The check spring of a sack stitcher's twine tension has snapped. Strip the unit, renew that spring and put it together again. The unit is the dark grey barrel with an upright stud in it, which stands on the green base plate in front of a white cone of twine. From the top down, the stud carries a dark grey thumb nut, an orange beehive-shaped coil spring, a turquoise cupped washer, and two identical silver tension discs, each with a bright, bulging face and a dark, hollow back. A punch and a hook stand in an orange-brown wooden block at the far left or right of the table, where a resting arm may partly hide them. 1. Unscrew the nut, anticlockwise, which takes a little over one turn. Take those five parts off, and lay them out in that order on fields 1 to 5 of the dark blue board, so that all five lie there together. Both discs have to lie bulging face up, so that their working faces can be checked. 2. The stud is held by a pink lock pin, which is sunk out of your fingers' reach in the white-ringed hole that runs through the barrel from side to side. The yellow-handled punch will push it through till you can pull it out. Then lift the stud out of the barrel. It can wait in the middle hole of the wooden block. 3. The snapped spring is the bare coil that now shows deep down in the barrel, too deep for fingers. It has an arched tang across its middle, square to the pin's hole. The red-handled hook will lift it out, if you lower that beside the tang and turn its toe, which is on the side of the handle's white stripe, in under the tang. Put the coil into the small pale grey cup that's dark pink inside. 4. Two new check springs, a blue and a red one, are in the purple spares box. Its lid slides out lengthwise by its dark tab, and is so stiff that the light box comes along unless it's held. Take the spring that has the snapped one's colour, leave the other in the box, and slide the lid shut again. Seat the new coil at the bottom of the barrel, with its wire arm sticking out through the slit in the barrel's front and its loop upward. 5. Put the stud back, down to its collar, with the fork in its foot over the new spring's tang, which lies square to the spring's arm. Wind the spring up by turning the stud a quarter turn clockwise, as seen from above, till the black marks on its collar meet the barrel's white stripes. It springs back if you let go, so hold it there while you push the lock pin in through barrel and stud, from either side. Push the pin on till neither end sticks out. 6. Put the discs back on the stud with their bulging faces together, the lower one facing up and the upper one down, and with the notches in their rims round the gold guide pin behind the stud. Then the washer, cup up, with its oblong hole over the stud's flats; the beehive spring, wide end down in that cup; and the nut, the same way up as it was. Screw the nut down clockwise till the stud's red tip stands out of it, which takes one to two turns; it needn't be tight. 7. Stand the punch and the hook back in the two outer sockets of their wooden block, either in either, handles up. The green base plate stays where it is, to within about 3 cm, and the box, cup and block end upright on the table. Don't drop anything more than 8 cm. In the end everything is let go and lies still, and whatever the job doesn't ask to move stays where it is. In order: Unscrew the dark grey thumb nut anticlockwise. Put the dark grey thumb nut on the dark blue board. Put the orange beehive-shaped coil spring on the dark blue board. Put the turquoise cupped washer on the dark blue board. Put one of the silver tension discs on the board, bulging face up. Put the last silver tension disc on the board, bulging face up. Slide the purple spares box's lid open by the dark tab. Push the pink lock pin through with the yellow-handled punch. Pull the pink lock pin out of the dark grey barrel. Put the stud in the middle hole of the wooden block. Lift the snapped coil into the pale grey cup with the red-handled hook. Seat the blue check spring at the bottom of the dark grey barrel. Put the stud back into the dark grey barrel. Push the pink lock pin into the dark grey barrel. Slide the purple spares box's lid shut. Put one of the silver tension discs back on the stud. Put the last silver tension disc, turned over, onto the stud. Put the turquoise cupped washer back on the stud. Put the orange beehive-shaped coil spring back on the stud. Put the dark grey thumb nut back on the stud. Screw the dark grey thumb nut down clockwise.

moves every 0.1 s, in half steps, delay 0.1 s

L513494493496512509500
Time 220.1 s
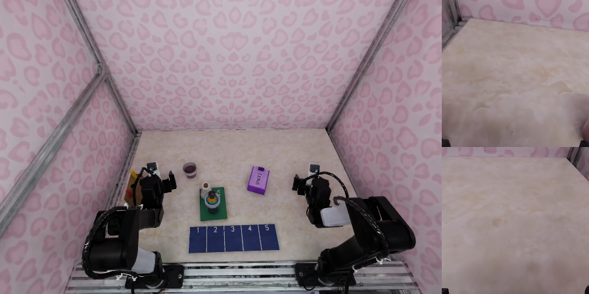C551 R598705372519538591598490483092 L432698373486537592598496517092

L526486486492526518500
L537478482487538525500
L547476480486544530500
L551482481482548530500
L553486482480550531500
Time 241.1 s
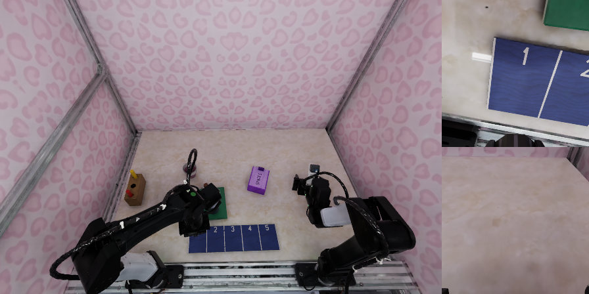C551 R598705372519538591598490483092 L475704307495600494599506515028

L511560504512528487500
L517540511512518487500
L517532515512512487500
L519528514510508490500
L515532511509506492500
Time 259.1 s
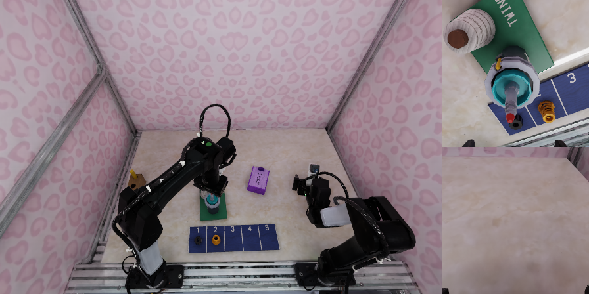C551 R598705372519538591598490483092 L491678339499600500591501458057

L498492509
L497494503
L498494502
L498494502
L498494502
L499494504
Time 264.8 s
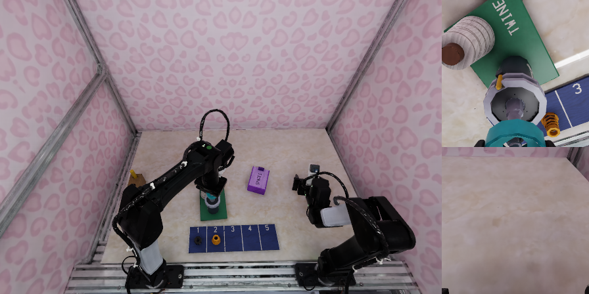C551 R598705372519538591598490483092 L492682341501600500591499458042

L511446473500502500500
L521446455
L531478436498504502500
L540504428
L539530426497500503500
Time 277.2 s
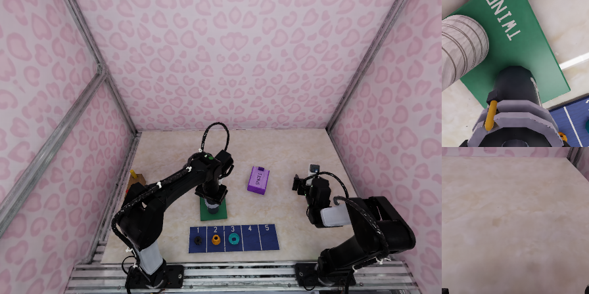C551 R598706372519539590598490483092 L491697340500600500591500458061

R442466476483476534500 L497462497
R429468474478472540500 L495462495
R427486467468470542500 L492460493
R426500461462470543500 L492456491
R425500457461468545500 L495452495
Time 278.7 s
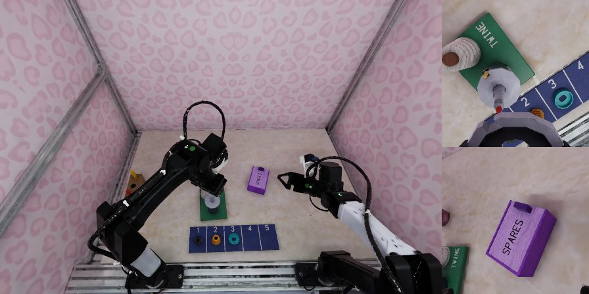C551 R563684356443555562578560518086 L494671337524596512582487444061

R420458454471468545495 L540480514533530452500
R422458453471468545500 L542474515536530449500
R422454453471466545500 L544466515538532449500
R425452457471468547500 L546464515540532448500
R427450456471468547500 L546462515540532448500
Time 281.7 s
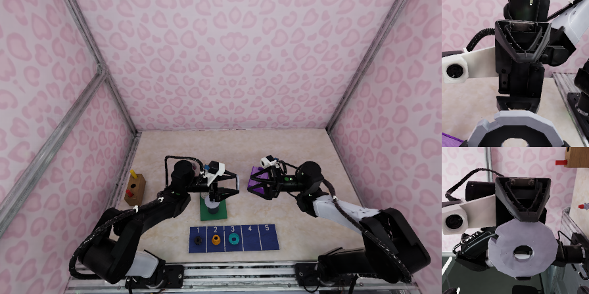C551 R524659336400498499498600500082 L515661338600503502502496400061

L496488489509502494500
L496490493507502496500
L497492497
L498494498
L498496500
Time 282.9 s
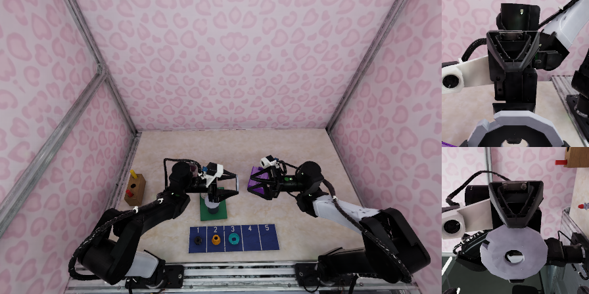C551 R524659336400498499498600500082 L515659336600500500500500400061

R462492504502512498500
R470486511504512499500
R477480515506512501500
R479476515507508503500
R481474514509506502500
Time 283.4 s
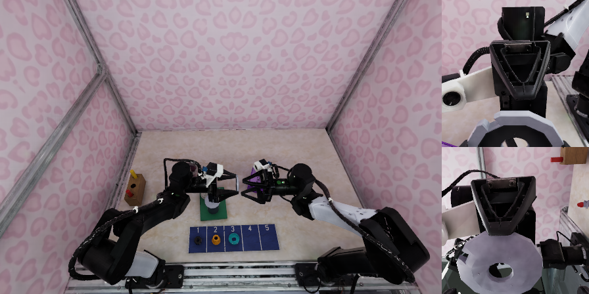C551 R517661334400501500501600497082 L515659336600500500500500400061

R481478514507506503500
R480482512507504503500
R480484511
R486482511505504503500
R493478514507504503500
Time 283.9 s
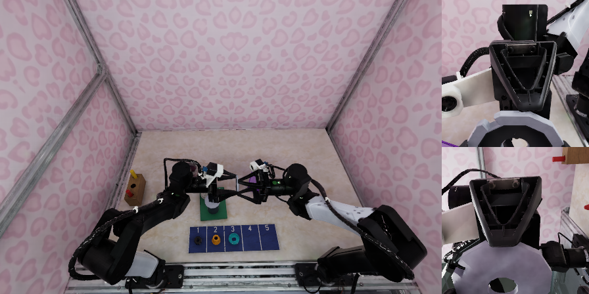C551 R514661333400501500501600497082 L515659336600500500500500400061

R497478515507504503500
R497478515507504503500
R497482515507504503500
R497482513505504503500
R499486513504504501500
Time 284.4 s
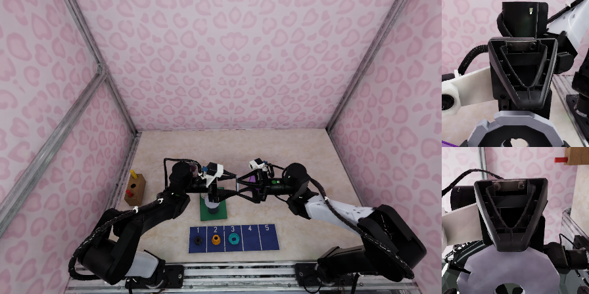C551 R513659334400500500500600499082 L515659336600500500500500400061

R500492508
R501496504
hold
hold
hold
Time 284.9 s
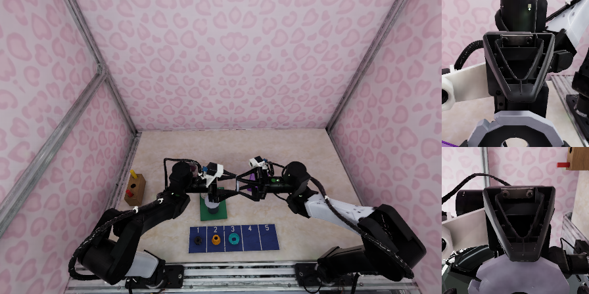C551 R513659335400500501500600500082 L515659336600500500500500400061

hold
hold
R502498500500500502495
R502496500500500502495
R500496498500500502490
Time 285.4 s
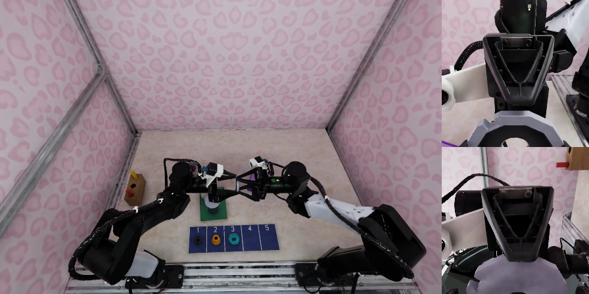C551 R513659335400500501500600500079 L515659336600500500500500400061

R500496498500500502490
R500496498500500502490
R502498500500500500490
R502498500500500500490
R502498500500500500490
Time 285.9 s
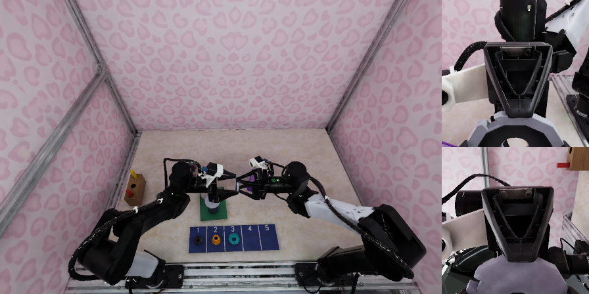C551 R513659335400500502500600500062 L515659336600500500500500400061

R500498498500500500490
R500498498500500500495
R500498498500500500495
R502498500500500500495
R502500500500500500505
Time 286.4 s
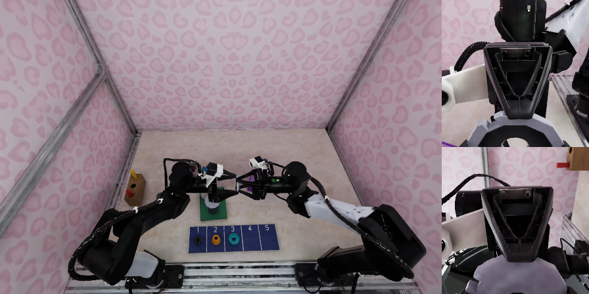C551 R513659335400500502500600500061 L515659336600500500500500400061

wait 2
L500502500498500500519
L500502500498500500519
L500502500498500500512
R498504500
R498506500
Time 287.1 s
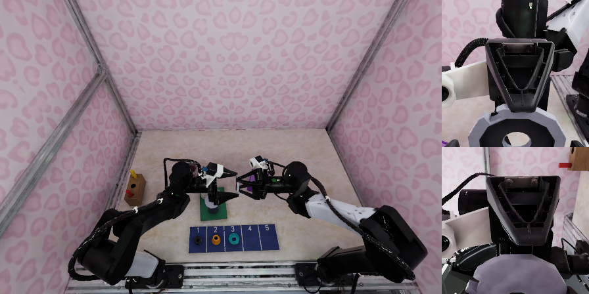C551 R513658335400499502499600501061 L515659336600500500500500400079

R498506500
R500506502 L474500502500498500500
R500506502 L446502504
R521510502499500496500 L440504505497496507500
R539514500501498494500 L451502498494498511500
R541530491504494481500 L481504498488496521500
R531544473510486469500 L500508508481492527500
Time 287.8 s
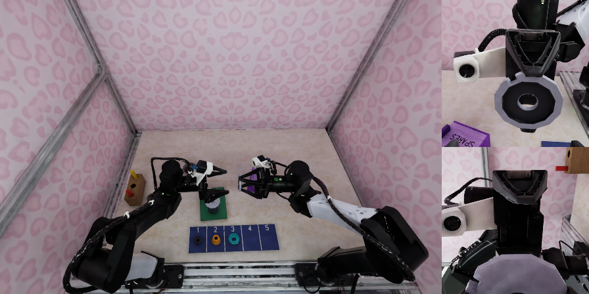C551 R517659337400502504502600500061 L505660339600505507507497400079

R515558458513480458500 L508512519479486533500
R509564455517476453500 L509524525474480538500
R509572455516476450500 L509532521470478541500
R511580448515476448500 L506534519470476543500
R514582450515476446500 L504536518471474545500
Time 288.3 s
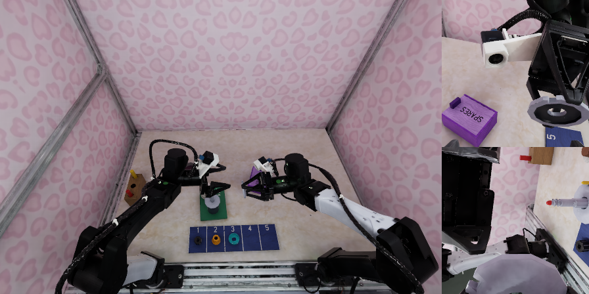C551 R519666333403524497524596511061 L506660345596524515519487403079

R516586451515478446500 L502538518471474545500
R519586455515478446500 L499540515469474546500
R521584457515478446500 L494540511469474546500
R520578461515478446500 L491536506469472546500
R521574463517478445500 L489534504470472543500
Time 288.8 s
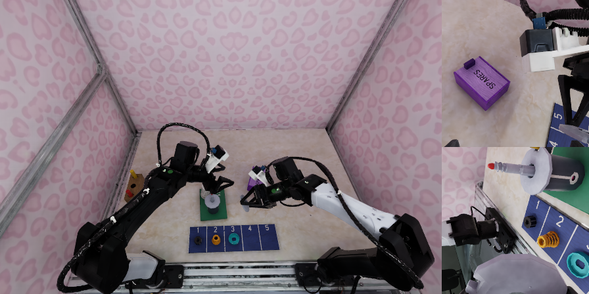C551 R521681325418556489552581526061 L507665348581553523540478411079

R521572465517480445500 L485532499470472543500
R523570464517480445500 L481532498469472544500
R524568468517482445500 L480530492469470544500
R524566470517482447500 L477528489469470544500
R527566472517482447500 L472528484470470543500
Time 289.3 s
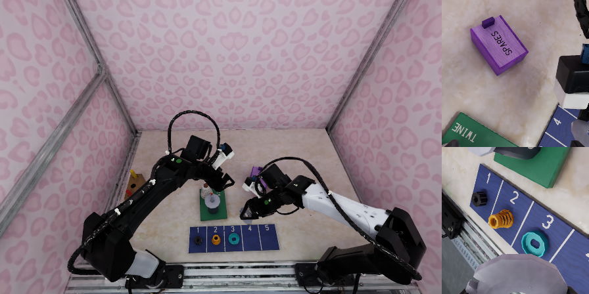C551 R523693318441580488570558542061 L506669349561576524559477423079

R527566474517482445500 L470528482470470543500
R527564476517482445500 L465528479471470545500
R527562476517482445500 L464526475469472546500
R530560477517484445500 L459524472469472546500
R530558477517484445500 L456524469469472546500
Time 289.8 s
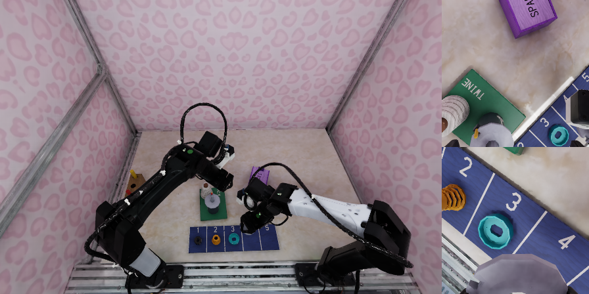C551 R526705312469595492577530556061 L501672347536592518576483437079

R530558479517486447500 L452524465469470546500
R531554481516488450500 L454522465470472543500
R530538487512494461500 L463516469479478533500
R525530494508498472500 L465514471482482530500
R522526499506502480500 L470510474483486526500
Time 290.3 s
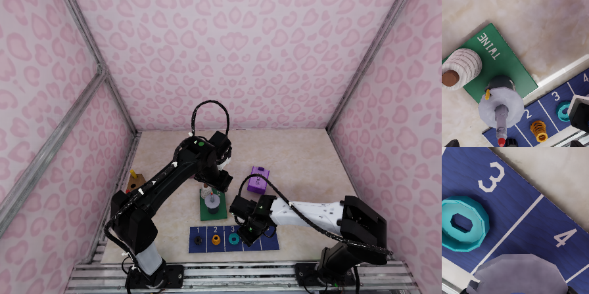C551 R528715308492600499576506565061 L495676343514599507587492451079

R518528498503500485500 L475506479485486524500
R515530495501500485500 L477508480486488521500
R517530492499500488500 L479506480488490521500
R520532489497500488500 L486502483491494516500
R522532489497500488500 L491500488494498511500
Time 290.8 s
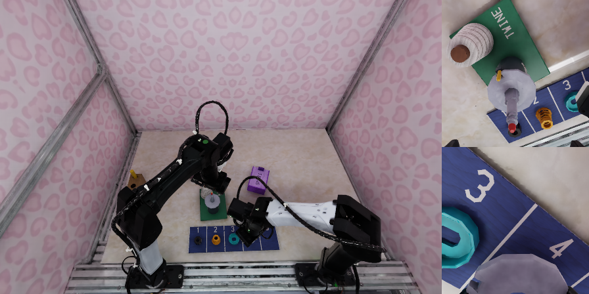C551 R528718309494600502576503565061 L492677341504600501590497457079

R520532489497500488500 L494500489495498507500
R518528490497500488500 L496500491495500507500
R518522490497500488500 L496500493497500507500
R520518488497500488500 L499500494
R522516487496500489500 L499502494
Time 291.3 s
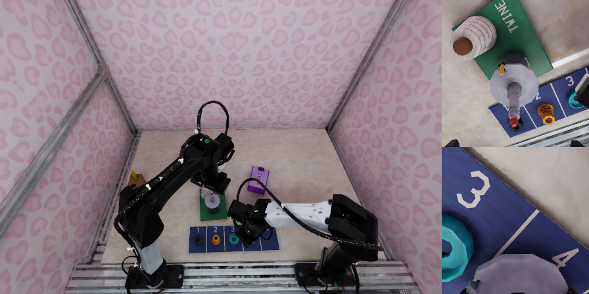C551 R527720310495600503576503565061 L491677340501600500591499458079

R524516487496500489500
R524516487496500489500
R520512488496500489500
R514508491498500490500
R509502496
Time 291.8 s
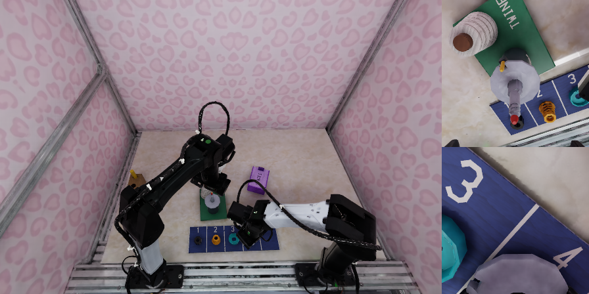C551 R529722309497600502576501565061 L491677340500600500591500458079

R506498499
R504498499
hold
hold
hold
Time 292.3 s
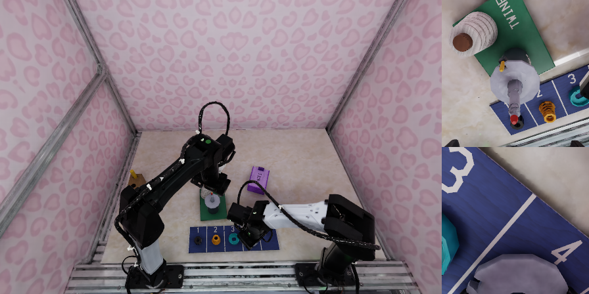C551 R530722308500600501576499565061 L491677340500600500591500458079

R496498501
R496498501
R496498501
R497498503
hold
R497498503
R497498503500500502517
R497498503500500502517
R498498502500500502511
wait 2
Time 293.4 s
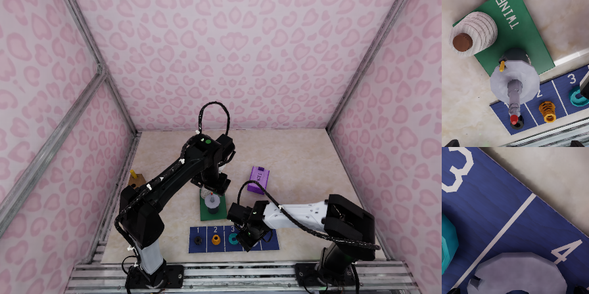C551 R530722308500600501576499565077 L491677340500600500591500458079

hold
R500488500498500500500 L501522506502498498500
R504478499 L502542510
R505466497 L502562508
R509456494498498498500 L502564508
R505444495 L502562508
R502442498500498500500 L504554507505500495500
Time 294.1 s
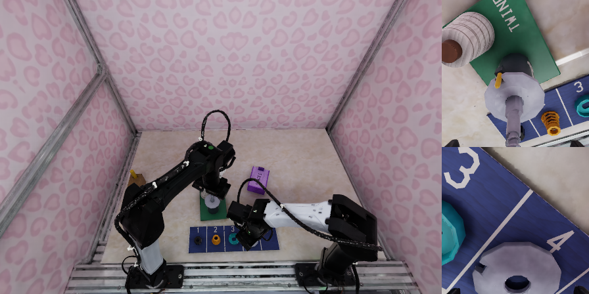C551 R530717308500600501576499565077 L491688340499600498591500458079

R503452497 L504538507505500495500
R511472494 L504530507505500495500
R513486493 L501524506505500495500
R511492494 L498524502
R507492496 L498522498
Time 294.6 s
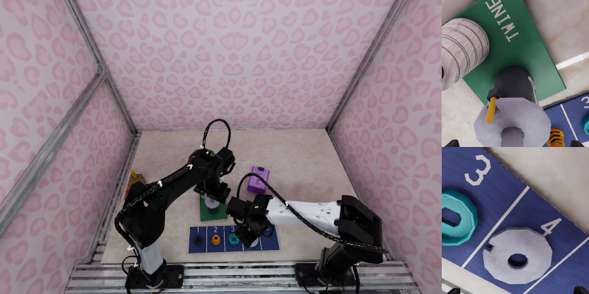C551 R529712308500600501576499565077 L492696340500600499591500458079

R505492497 L498514498
R503492497 L495514497500500498500
R503492497 L493512497
R502494498 L492516493
L492514493
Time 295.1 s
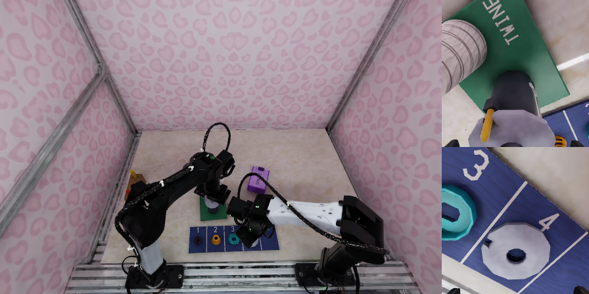C551 R530711308500600501576499565077 L492698340500600500591500458079

L494508493
L495502497
L495502495
L494502493
L492502493
L495500495
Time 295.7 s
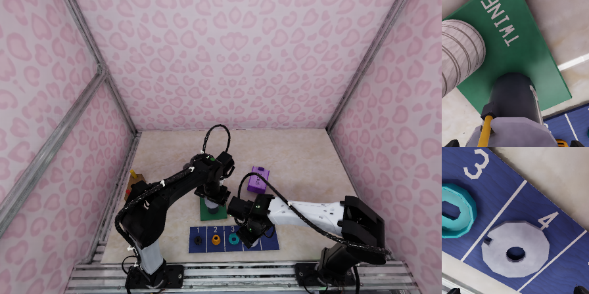C551 R530711308500600501576499565077 L492700340500600500591500458079

L496496499
L498494500
L498494500
L500494500
L500496500
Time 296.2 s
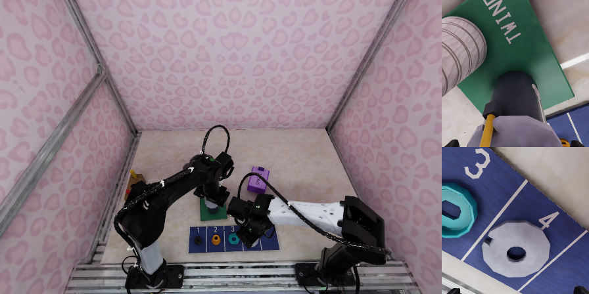C551 R530711308500600501576499565077 L491700340500600500591500458079

hold
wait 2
L500500498498498500495
L500500498498498500495
L500500498498500500490
L500500498498500502490
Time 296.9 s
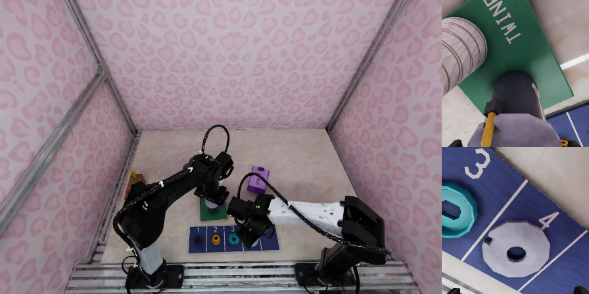C551 R530711308500600501576499565077 L491700340500600500591500458072

L500500500498500502490
L500500500498500502490
L500500500500500500490
L500500502500500500490
L500500502500500500495
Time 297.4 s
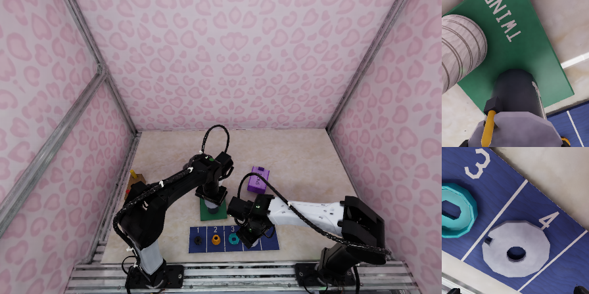C551 R530711308500600501576499565077 L491700340500600499591500458061

L502500502500500500495
R510496528504496509500 L500490500500500500495
R519492557510492516500 L500478498498500502505
R524488573512488520500 L497474497
R521482586515484523495 L497474497
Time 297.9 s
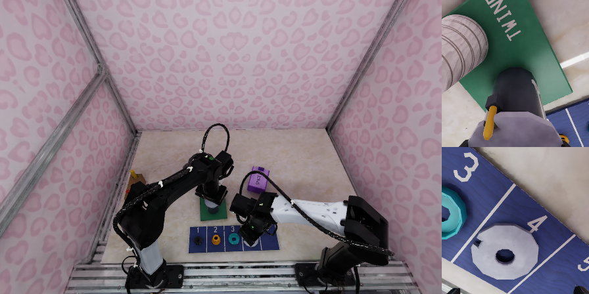C551 R533710314496600503575501566077 L491697340500600500591500458061

R516484584518478525495 L497480495
R517486588518476525494 L497480495
R512488567512478520500 L499484496
R506486566515478521490 L499482496
R509484570515476523490 L499478496
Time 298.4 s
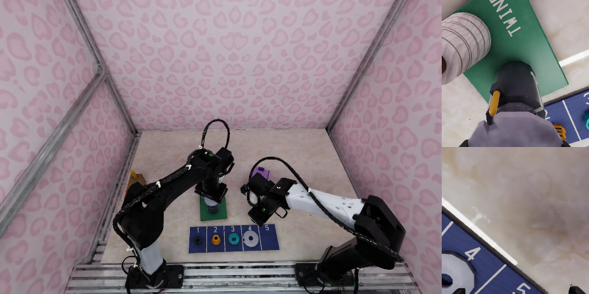C551 R539708329485598512569502572066 L491694339499600498591500458061

R512480581517474529490 L499474496
R509482570516480525495 L499478496
R505482569516476525490 L499476496
R501480571516474527490 L499472496
R506478583517474529491 L501468496
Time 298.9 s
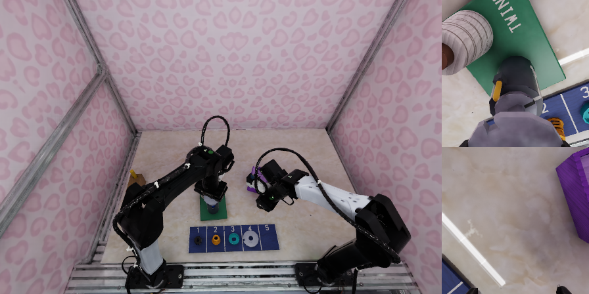C551 R544706342472595517561504579049 L491689340499600498591500458061

R502480573516480525495 L499476494
R496480577518476527490 L499476494
R499480580518474527491 L499474496
R504478593519474531495 L502468500
R503480579516480527500 L502476498
